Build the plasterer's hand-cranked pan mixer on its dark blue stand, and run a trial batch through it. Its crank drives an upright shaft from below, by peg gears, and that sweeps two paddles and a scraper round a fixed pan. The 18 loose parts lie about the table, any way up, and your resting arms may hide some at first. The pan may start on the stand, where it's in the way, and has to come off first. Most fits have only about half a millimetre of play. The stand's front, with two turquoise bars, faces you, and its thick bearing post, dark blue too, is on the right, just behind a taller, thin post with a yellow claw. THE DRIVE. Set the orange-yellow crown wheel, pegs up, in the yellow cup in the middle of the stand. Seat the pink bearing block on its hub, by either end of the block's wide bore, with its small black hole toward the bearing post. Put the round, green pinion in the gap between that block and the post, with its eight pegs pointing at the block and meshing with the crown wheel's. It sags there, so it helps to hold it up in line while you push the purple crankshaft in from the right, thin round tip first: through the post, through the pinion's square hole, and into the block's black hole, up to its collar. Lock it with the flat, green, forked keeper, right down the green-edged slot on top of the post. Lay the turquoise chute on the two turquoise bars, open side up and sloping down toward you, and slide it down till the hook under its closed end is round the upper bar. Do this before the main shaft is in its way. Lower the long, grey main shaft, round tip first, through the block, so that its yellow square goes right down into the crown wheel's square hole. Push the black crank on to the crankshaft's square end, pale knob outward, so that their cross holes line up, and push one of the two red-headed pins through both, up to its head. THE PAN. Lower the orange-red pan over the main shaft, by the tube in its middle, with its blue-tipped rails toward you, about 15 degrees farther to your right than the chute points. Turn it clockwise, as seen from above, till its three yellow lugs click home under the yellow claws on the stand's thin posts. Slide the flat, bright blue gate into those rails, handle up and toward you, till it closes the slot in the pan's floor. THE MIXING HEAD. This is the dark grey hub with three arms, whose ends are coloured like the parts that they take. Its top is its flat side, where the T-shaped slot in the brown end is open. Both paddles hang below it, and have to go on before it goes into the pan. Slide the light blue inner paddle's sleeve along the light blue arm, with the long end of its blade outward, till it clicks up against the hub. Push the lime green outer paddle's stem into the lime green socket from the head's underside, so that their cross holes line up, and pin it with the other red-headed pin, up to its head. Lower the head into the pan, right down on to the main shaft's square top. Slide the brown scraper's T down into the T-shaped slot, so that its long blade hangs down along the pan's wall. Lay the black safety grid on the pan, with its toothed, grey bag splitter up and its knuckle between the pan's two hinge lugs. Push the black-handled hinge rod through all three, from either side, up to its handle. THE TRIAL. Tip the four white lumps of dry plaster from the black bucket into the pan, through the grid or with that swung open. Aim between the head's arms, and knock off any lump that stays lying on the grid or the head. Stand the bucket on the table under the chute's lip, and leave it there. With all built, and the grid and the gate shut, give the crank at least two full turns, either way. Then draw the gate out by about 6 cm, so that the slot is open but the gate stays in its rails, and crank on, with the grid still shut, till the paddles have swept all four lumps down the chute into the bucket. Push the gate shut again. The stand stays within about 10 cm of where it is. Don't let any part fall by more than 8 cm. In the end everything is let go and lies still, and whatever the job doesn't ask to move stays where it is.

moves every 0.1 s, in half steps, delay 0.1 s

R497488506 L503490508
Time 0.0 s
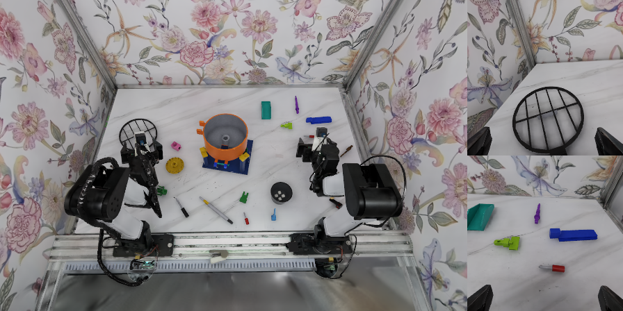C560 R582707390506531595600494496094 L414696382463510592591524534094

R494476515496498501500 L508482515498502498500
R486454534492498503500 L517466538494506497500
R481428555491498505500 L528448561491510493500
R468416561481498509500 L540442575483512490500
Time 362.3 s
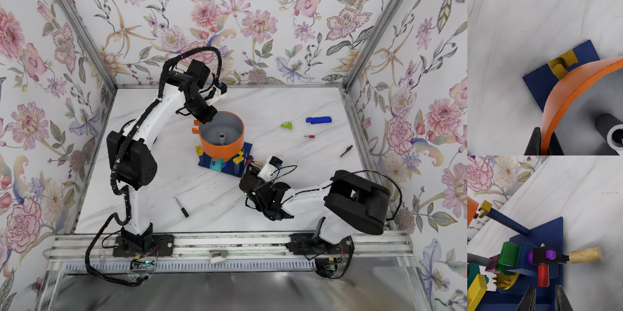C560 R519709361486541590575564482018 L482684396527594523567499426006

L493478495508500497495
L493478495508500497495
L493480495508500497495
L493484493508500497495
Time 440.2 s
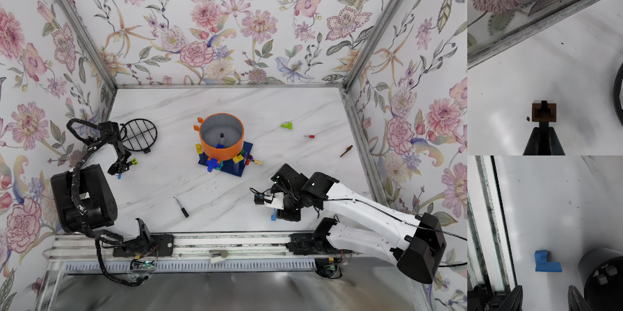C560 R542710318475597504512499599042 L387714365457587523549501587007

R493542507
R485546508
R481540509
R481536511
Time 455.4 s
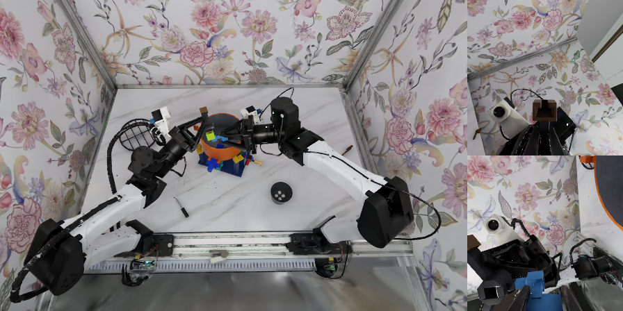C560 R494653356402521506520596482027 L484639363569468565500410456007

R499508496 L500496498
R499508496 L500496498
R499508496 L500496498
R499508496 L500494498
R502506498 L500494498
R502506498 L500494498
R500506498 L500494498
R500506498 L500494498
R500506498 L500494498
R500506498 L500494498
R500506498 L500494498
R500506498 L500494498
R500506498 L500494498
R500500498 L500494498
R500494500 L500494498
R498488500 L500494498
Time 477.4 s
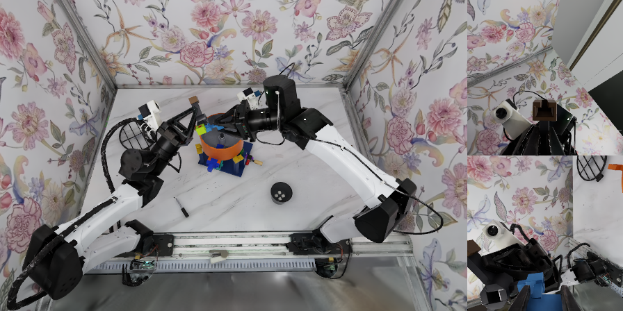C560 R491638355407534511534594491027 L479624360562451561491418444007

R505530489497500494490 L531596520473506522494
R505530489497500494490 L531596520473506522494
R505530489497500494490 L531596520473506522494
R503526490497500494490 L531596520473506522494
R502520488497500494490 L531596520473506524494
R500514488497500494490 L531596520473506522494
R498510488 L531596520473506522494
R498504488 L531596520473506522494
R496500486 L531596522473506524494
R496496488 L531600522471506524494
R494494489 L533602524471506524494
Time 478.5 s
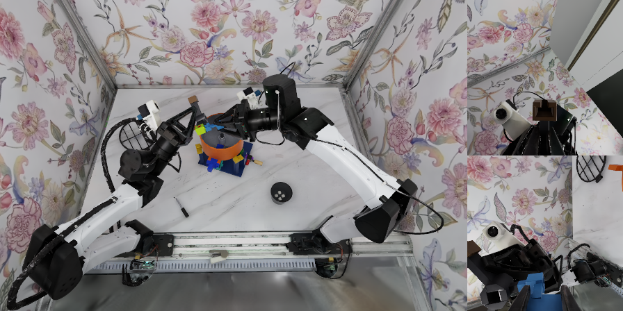C560 R491637355407535513534593491027 L479623359562450560490419443007

R492494489 L534604526469506526494
R493490491 L534608528469506526494
R491488491 L534610528467506529494
R491484491 L536612530467506529494
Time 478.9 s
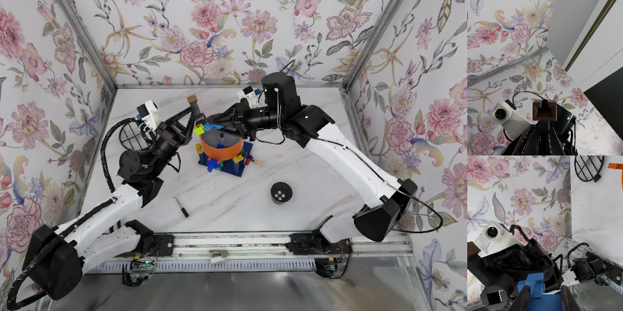C560 R491636354408537513536593490027 L479622359561448560488420442007

R491488491 L536612530467506529494
R491490493 L536614532465506529494
R491490495501496504490 L536616532466506531494
R491490495501496504490 L536616532466506531494
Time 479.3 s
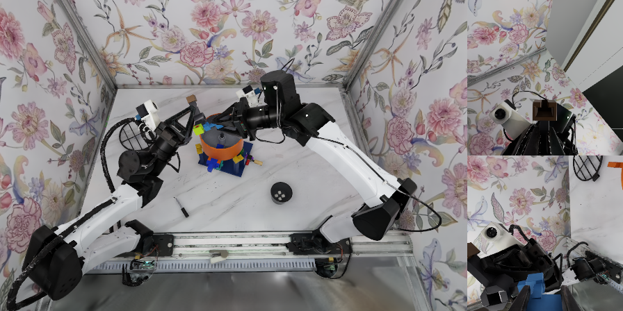C560 R491635354409539512538592490027 L478622358561447559488420441007

R491490495501496504490 L536616532466506531494
R491490493501496506490 L538616531466506531494
R491490493503496506490 L538616531466506531494
R491490493501496506490 L536616532466506531494
R495502491500498500490 L536616532466506531494
R498512488499498496490 L538616531466506531494
R500516488499500494490 L538616531466506531494
R498508486493500491490 L536616532466506531494
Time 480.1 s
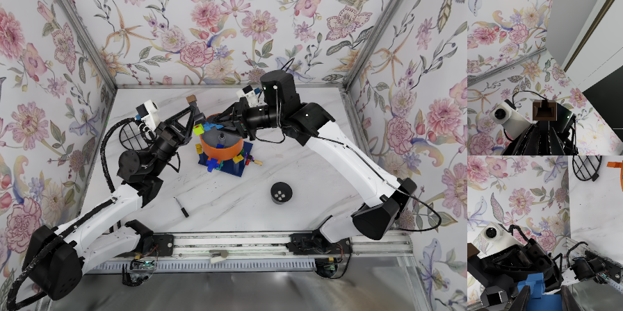C560 R491635354409539512538592489027 L478622358561447559488420441007

R496500484488502485490 L536616532466506531494
R494500487498500488490 L536614532468504530494
R494504489511494490490 L537618535468504532494
R497510494511494505490 L539624537466504535494
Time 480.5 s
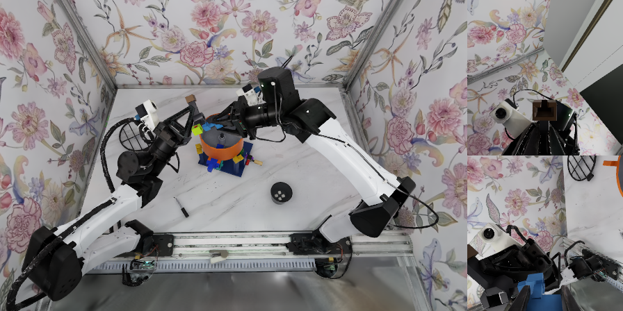C560 R491634353411543513542590488027 L478621357561446558486421441007

R500514498508494515490 L539624539464504535494
R499514496496498517490 L539624539464502533494
R499512496485500512490 L539622537464504533494
R495504493490498503490 L535618536468502530494
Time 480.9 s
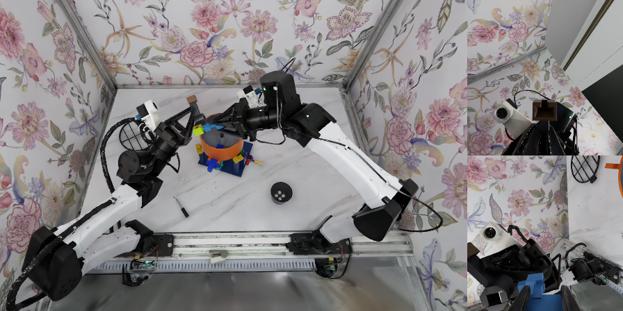C560 R491635353409540514539592490027 L479622358562448559487420442007

R495502491497494496490 L535616536468502530494
R495502491499494496490 L537616535468502530494
R495502491 L537616535468502530494
R495504491 L537618535466502531494
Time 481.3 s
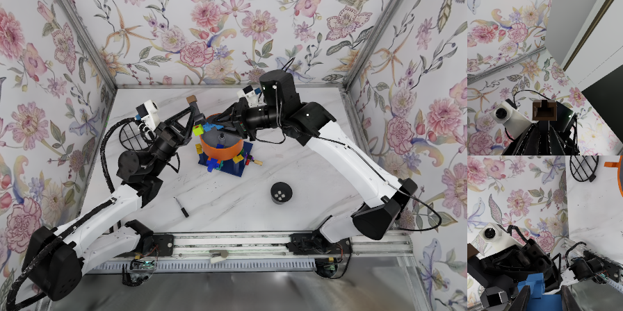C560 R491635353410541513540591489027 L478621358562447559487420441007

R495504491 L537618535466502531494
R495504491 L535618538466502531494
R495506491 L535618538466502531494
R495504493 L535618538466502531494
R495506491 L535618538466502531494
R497510490498498498490 L535618538466502531494
R500516488499498494490 L535618538466502531494
R496508486495500491490 L535618538466502531494
R494500487488502485490 L535618536466502531494
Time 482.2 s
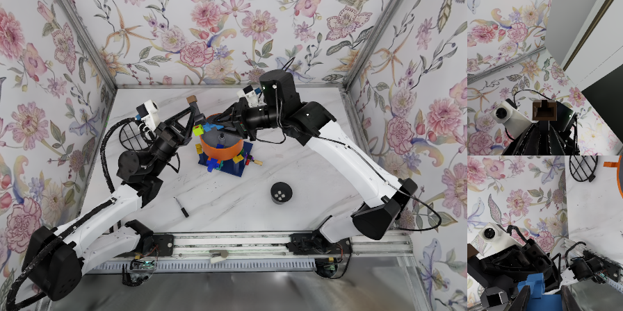C560 R491635353410542514540591489027 L479621358562447558487420441007

R494500487498500486490 L535618538466502531494
R494506489509494491490 L537622539466502533494
R499514494509494505490 L542628541465502537494
R501518496508494515490 L542630543465502537494
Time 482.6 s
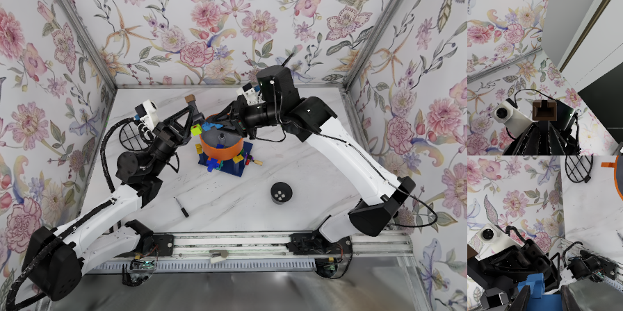C560 R491633352412545514544589489027 L478620357561445557485421441007

R499518496496496515490 L540630543465502537494
R499514494485500512490 L538626541464502535494
R495506493490496503490 L534622542464500531494
R492506489497494496490 L534620540466500531494
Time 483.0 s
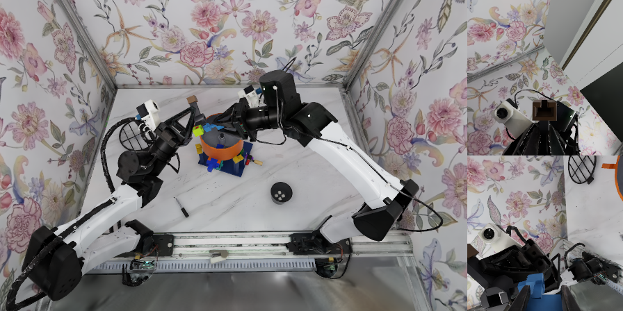C560 R491634353411542515541591489027 L479621357562447557486420441007

R492506489497494496490 L534620540466500531494
R493504491498494498490 L534620540466500531494
R495506491 L536622542464500533494
R495508491 L536622542464500533494
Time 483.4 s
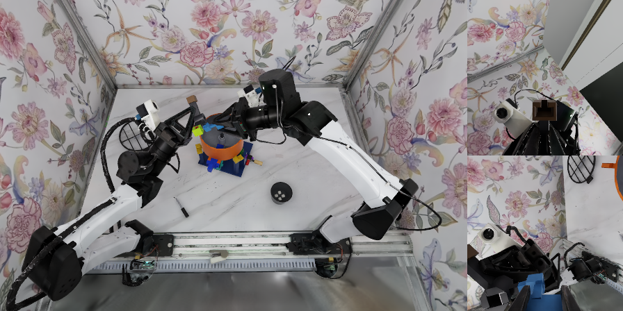C560 R491634353411543515542590489027 L479621357562446557486421441007

R495506491 L536622542464500533494
R495508491 L536622542464500533494
R495506491 L536622542464500533494
R495506491 L536622542464500533494
R496512488497498496490 L536622542464500533494
R500516488499500494490 L536622542464500533494
R498508486495502491490 L536622542464500533494
R494500487488502485490 L536622542464500533494
R494500487498498486490 L536622542464500533494
R495506491509494491490 L536628544464500535494
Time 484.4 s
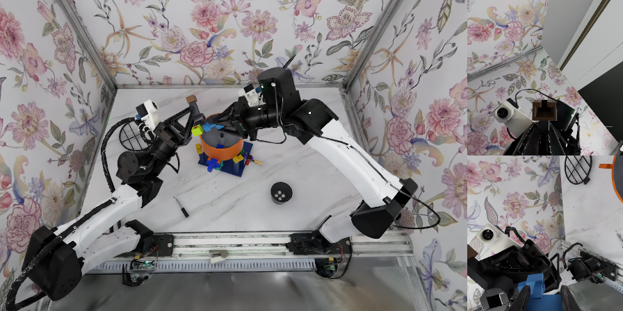C560 R491632352413546516545589488027 L478620357561445557484421441007

R499516492509494505490 L540634545465500537494
R501520496506494515490 L540636545463500539494
R499520494496496515490 L540636545463500537494
R497514494485500510490 L536632546462500535494
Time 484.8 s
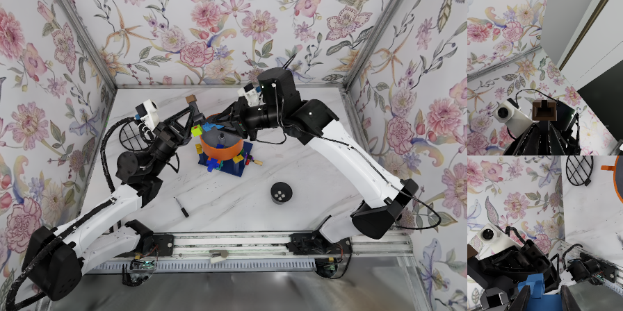C560 R491633352412544517543590490027 L479620356562445556485421440007

R495506493490498501490 L532626544464498533494
R493506491497496496490 L534626544464498533494
R493504491497494496490 L534626544464498533494
R493504491497494496490 L534626544464498533494
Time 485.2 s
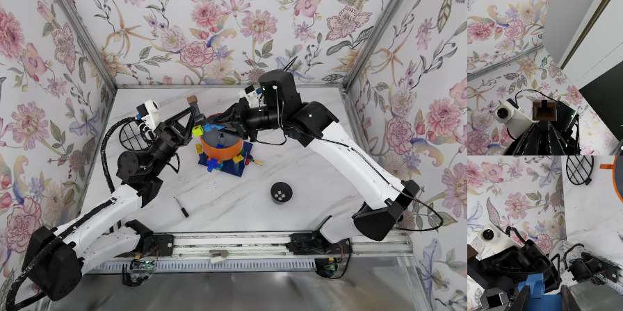C560 R491633352412544517543590488027 L479620357562446557485421441007

R495506491 L534626544464498533494
R495508491 L536628544464500535494
R494508489 L536628544464500535494
R494508489 L536628544464500535494
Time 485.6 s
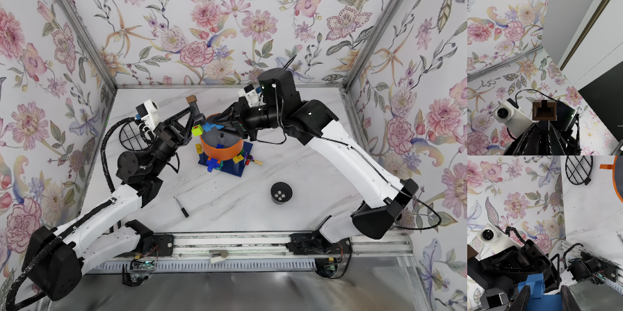C560 R491633352412545516543589488027 L479620357562446557485421441007

R494508489 L536628544464500535494
R495508491 L536628544464500535494
R497508492498494502490 L536628544464500535494
R499508494499494504490 L536628544464500535494
R499508494501492506490 L536628544464500535494
R499510494501490510490 L536628544464500535494
R499510496502490512490 L536628544464500535494
R499506494502488514490 L536626542464500533494
R499504492504488514490 L534622540466500531494
R501502492504488516490 L534620540466502531494
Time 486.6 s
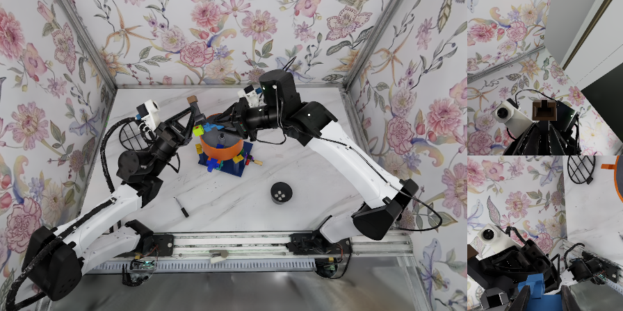C560 R491634353411542515541591489027 L479621357562447558487420441007

R501500490504488514490 L533620538465502529494
R500498488503490510490 L533618538465502529494
R500496488503490508490 L533616536465502529494
R500496488503490508490 L533616536465502529494
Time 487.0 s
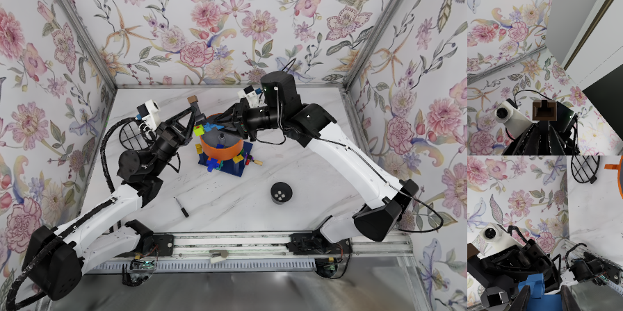C560 R491635353409540514539592490027 L479622358562448558488420441007

R500496488503490508490 L533616536465502529494
R500496486503492508490 L533616536465502529494
R500496486503492506490 L533616534465504529494
R502496486501492506490 L533616534465504529494
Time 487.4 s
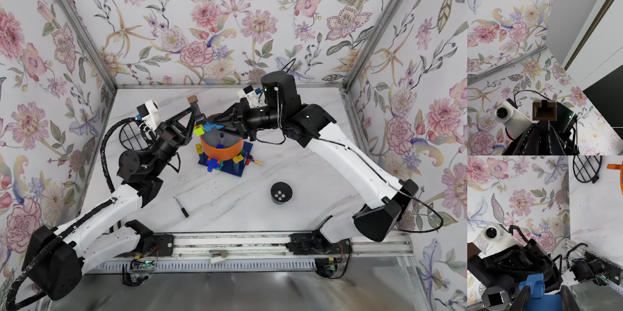C560 R491635354409539514538592491027 L479622358562448559488420441007

R502496486501492504490 L533616534465504529494
R502498486501492504490 L533616534465504529494
R502498486501492504490 L533616534465504529494
R504498487501490504490 L533614534465504529494
R504498487501490504490 L533614534467504527494
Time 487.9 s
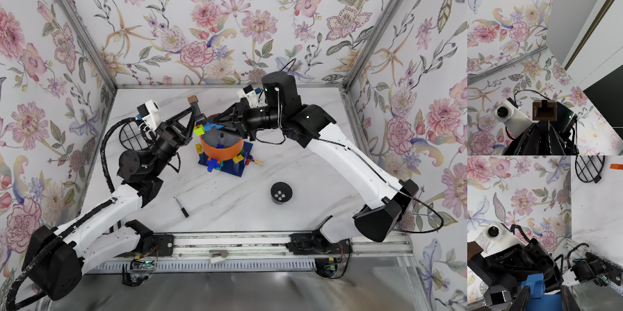C560 R491634354408537513536593492027 L479622358562448559488420441007

R505500489500490502490 L531614534467502527494
R505500489500490500490 L531614534467502527494
R505498491500492500490 L529614537467502527494
R505500493498492500490 L529616538465502527494
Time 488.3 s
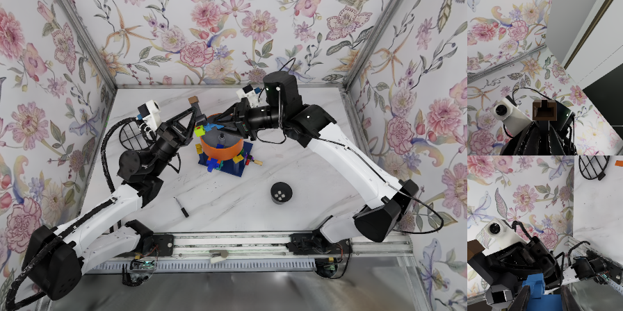C560 R491634353407535511535593494027 L479622357563448558488420441007

R505500493498492498490 L527616539465500529494
R503502496498494498490 L528616541465500529494
R504502497 L528618543465500529494
R504502497 L526618543463498529494
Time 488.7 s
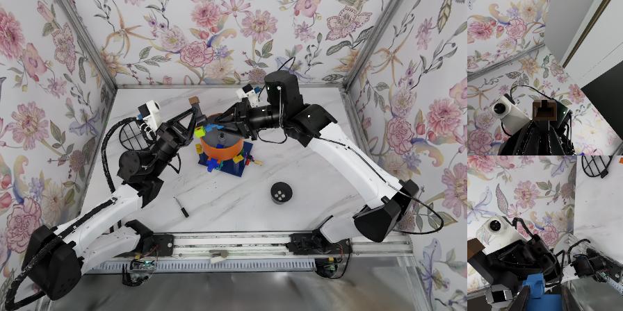C560 R492634353407535508534594496027 L480621357563447557487421441007

R502502498 L526618545463498529494
L526620545463498529494
L524620545463498529494
L524620545463498529494
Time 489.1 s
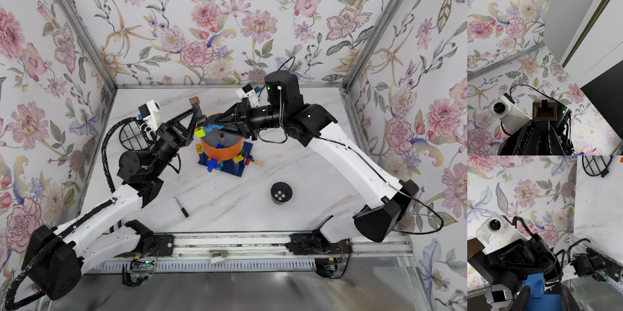C560 R492634352407535508534594496027 L480621356564447556486421441007

L524620545463498529494
L526620545463498529494
L526620545465498529494
L526620545465498529494
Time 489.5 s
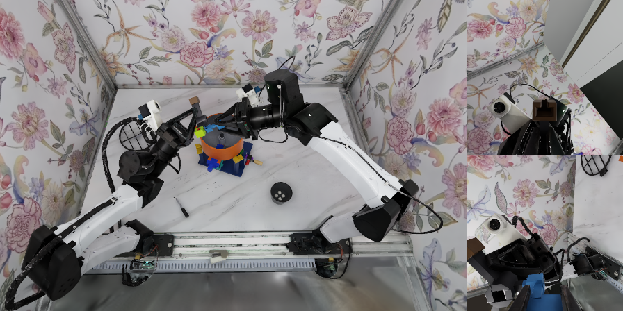C560 R492634352407535507535594496027 L480621356564447556486420441007

R498502498 L524618545465496529494
R497500496498500502490 L526618543465498529494
R496500497 L524618545465496529494
R496500497 L524618545465496529494
R496500497499500504490 L524618545465496529494
R496498497 L524618545465496529494
R496498497501502506490 L524618545465496529494
R494498497501502506490 L524618545465496529494
R494496497503502506490 L524618545466496531494
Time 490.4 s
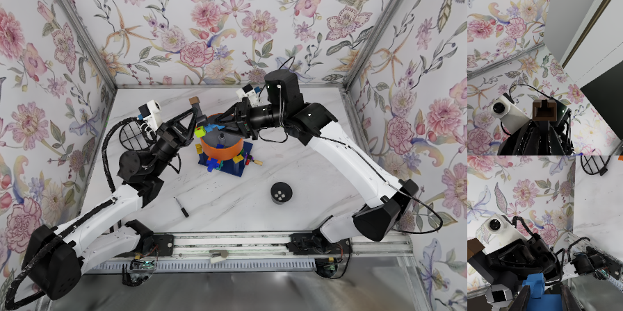C560 R492634352407535507535594494027 L480621357563447557486420441007

R494496497503502506490 L524618543466498531494
R494496497503502506490 L524618545466498531494
R493494495505502507490 L526618543465498529494
R495492495505502505490 L528618541465498529494
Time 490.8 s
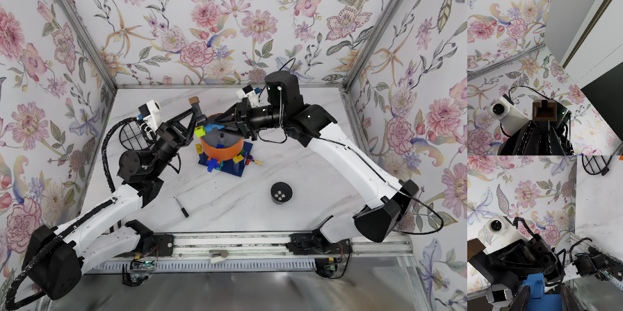C560 R492634353406534508533594493027 L480621357563448557486420442007

R495492495505502505490 L526616541465498529494
R495490493507500505490 L526618541465498529494
R493490495507502507490 L526616541465498529494
R493490495507502505490 L526616541465498529494
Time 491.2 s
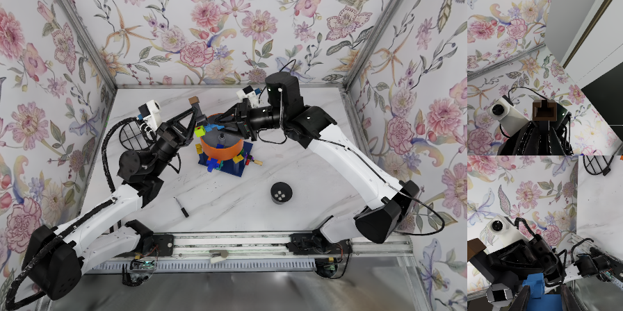C560 R492634353406532508532594493027 L480622357563448557486420442007

R493490495507500505490 L526616541465498529494
R493488495506500503490 L526616541467498529494
R493488495506500503490 L526616541465498529494
R493488495506500503490 L526616541465498529494
R495488495506500503490 L526616541465498529494
R493490495506500503490 L526616541465498529494
R493488495506500503490 L526616541467498529494
R495488495509502505490 L526616541465498529494
R495486495509504505490 L526616541465498529494
R495486495511506505490 L526616541465498529494
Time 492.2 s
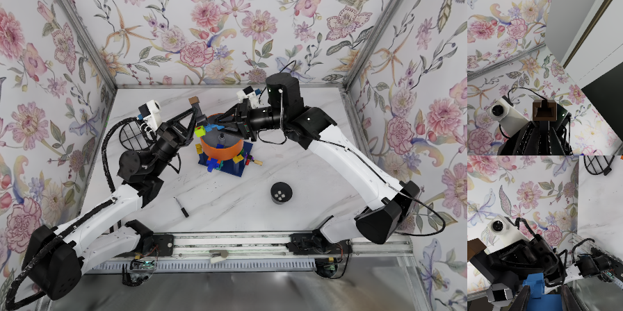C560 R492634353406532509531595492027 L480622357563448557487420442007

R495484495510508503490 L526616541467498529494
R496484497510506503490 L526616541467498529494
R496486503510504503490 L526616543465498529494
R499490504508502501490 L524616543465496527494
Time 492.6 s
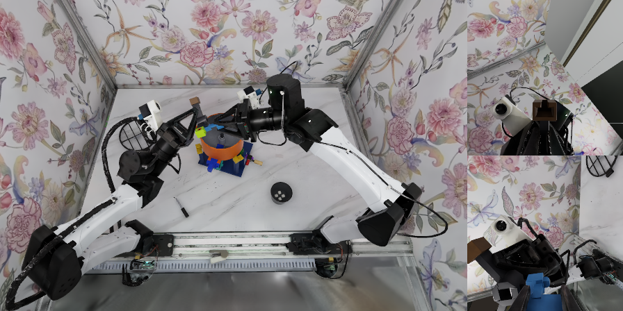C560 R491633352405530510530595493027 L480622357565448556487420442007

R499492504506500499490 L520610544467496525494
R499494504506498497490 L518608542467496525494
R499492506506496497490 L520608542467496525494
R497492506506496497490 L518608542467494525494
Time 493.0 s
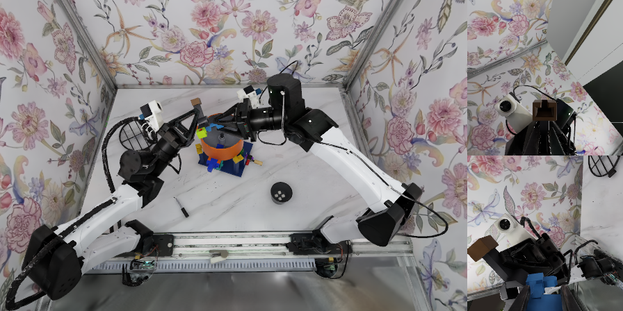C560 R491632352405530510530595493027 L481623357565449556488420442007

R497490508506494499490 L518608544467494525494
R495490505508496499490 L518608544467494525494
R494488503508498501490 L518608544467494525494
R494488503508502501490 L516608544467494525494
